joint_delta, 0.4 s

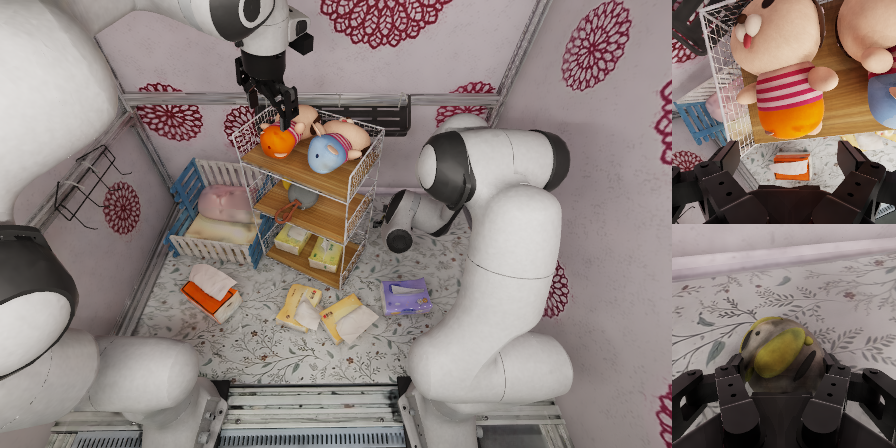R joints 0 30 4 -129 -155 151 122, 583 -274 26, 75 -13 -65, -18 -98 -1, 57. L joints -2 -15 -25 -99 4 93 -32, 446 80 543, 19 11 -97, -62 -76 -21, 85. Camera -140 -48 878, 65 -2 -76, -2 -100 1

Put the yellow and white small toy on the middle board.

R493455498477500516485460 L500500500500500500500501
